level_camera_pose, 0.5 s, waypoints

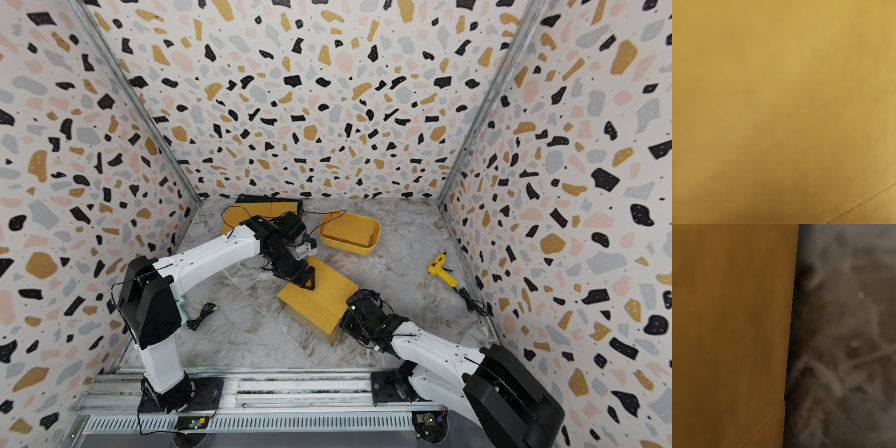R 47 779 235, -40 86 32, 76 51 -41, 0. L -91 662 319, 38 91 -15, 77 -41 -50, 81. Camera 791, 1 77 64, 100 -2 0
R512695309460586532576551459000 L477666330538591485577459450081

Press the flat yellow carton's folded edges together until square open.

R511694309459585533575552460000 L477668330538592485577460451080
